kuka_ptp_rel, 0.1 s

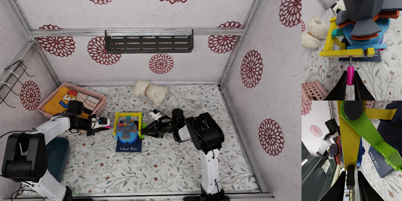R joints 16 123 50 61 -84 75, 318 -34 118, -19 98 -3, 7 -2 -100, 26. L joints -2 97 59 -30 45 85, 349 174 116, 24 -72 -65, -95 -3 -33, 14. Camera -136 -55 900, 65 -1 -76, -2 -100 0

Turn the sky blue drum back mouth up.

R: GRIP(25.8)
L: PTP_REL {A1 0.13, A2 0.16, A3 0.09, A4 -0.57, A5 -0.23, A6 0.23}
L: GRIP(11.1)
